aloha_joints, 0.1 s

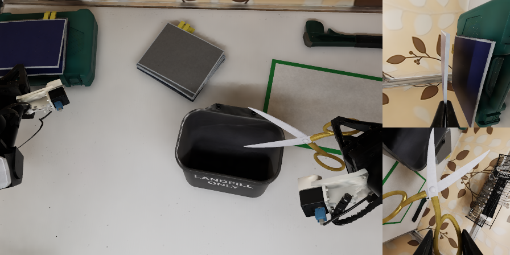R joints 14 48 63 -45 -8 -108, 258 -215 314, 79 35 -50, 36 40 84, 35. L joints 13 105 39 53 11 92, 469 377 133, 98 2 -20, -20 -2 -98, 2. Camera 14 -22 908, 39 4 -92, 2 -100 -4
[0.222, 1.827, 0.677, 0.928, 0.185, 1.603, 0.03, 0.240, 0.835, 1.091, -0.794, -0.141, -1.887, 0.38]

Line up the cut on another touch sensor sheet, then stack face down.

[0.194, 1.517, 0.655, 0.644, 0.395, 1.633, 0.00, 0.240, 0.835, 1.091, -0.794, -0.141, -1.887, 0.00]
